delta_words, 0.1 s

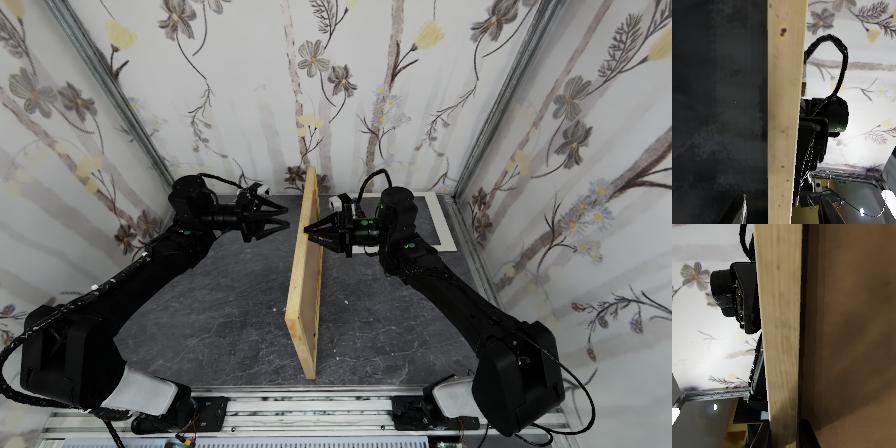R -51 455 350, -100 2 -2, 2 100 -9, 13. L -118 459 395, 100 2 1, 2 -99 12, 39. Camera 803, 0 77 64, 100 -1 0

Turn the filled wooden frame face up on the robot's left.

R up 10 tipaway 4 cw 1 tipleft 1 close 13 L right 2 up 9 away 3 tipaway 5 tipright 1 open 1
